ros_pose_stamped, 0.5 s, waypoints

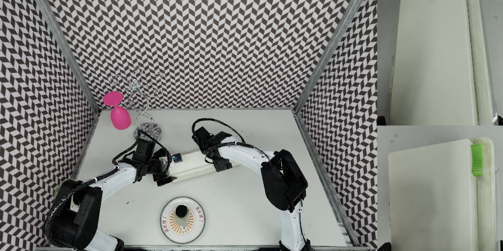R 386 -107 84, 43 -33 -84, -90 -24 -36, 90. L 326 118 85, 36 -57 -74, -93 -25 -26, 94. Camera -103 34 888, 64 1 -77, 0 -100 -1
right_pose: {position: {x: 0.3864, y: -0.1066, z: 0.0836}, orientation: {x: -0.736, y: 0.615, z: -0.283, w: 0.011}}
right_gripper: {position: 0.0900}
left_pose: {position: {x: 0.3263, y: 0.1178, z: 0.0850}, orientation: {x: 0.714, y: -0.601, z: 0.342, w: 0.109}}
left_gripper: {position: 0.0943}

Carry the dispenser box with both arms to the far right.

right_pose: {position: {x: 0.3882, y: -0.1055, z: 0.0707}, orientation: {x: -0.735, y: 0.618, z: -0.281, w: 0.006}}
right_gripper: {position: 0.0908}
left_pose: {position: {x: 0.3241, y: 0.1200, z: 0.0750}, orientation: {x: 0.719, y: -0.599, z: 0.332, w: 0.116}}
left_gripper: {position: 0.0942}
